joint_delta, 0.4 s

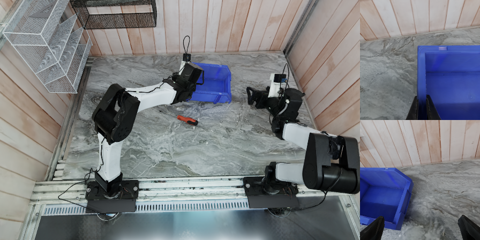R joints -8 70 20 34 -21 7, 361 -297 154, 94 23 -27, 17 -96 -23, 91. L joints -43 114 81 -6 -35 -19, 455 14 139, 85 -1 -52, -7 -99 -9, 11. Camera -184 35 842, 51 0 -86, -2 -100 -2

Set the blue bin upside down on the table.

R488529553469402517499 L523445429662541560489
